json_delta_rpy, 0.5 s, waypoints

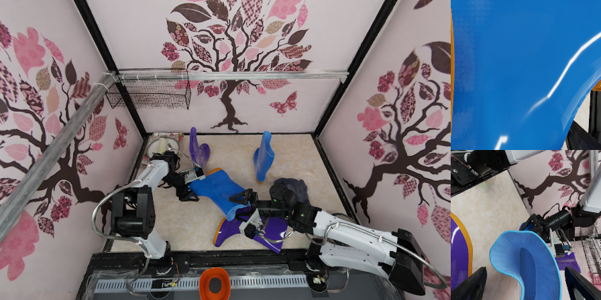R 145 15 220, 17 93 -32, 41 23 88, 85. L 268 190 109, -10 -62 -78, -93 -21 29, 81. Camera -123 60 882, 64 -1 -77, -2 -100 0

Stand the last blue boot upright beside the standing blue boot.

{"right": {"position": {"x": -1.0, "y": -0.1, "z": 1.1}, "rotation": {"roll": -0.1, "pitch": -0.2, "yaw": 0.1}, "grip": 0.27}, "left": {"position": {"x": -0.8, "y": -1.6, "z": 1.1}, "rotation": {"roll": -0.3, "pitch": 0.1, "yaw": -0.7}, "grip": 0.42}}
